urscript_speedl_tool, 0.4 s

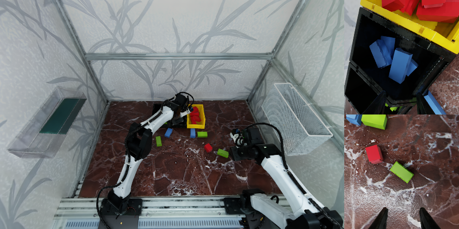R 330 746 353, -9 91 41, 98 0 22, 41. L 23 777 612, 5 88 47, 39 42 -82, 41. Camera 884, 0 77 64, 100 0 0

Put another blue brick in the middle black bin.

speedl(in_tool([0.000, 0.000, 0.000, 0.00, 0.00, 0.00]), a=5) # right
rq_move(143) # right
speedl(in_tool([-0.177, 0.087, -0.025, -0.18, 0.02, -1.21]), a=5) # left
rq_move(122) # left
